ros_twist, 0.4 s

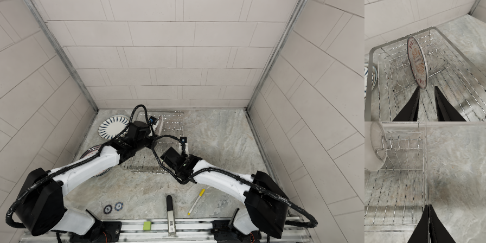R 293 -76 115, 67 -4 -74, -4 -100 1, 2. L 393 73 167, 71 -34 -62, -47 -88 -6, 26. Camera -52 -61 806, 65 -1 -76, -1 -100 1

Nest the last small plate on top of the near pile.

right_twist: {linear: {x: 0.000, y: 0.000, z: 0.000}, angular: {x: 0.00, y: 0.00, z: 0.00}}
right_gripper: {position: 0.000}
left_twist: {linear: {x: 0.058, y: -0.026, z: -0.059}, angular: {x: 0.00, y: 0.01, z: 0.07}}
left_gripper: {position: 0.027}
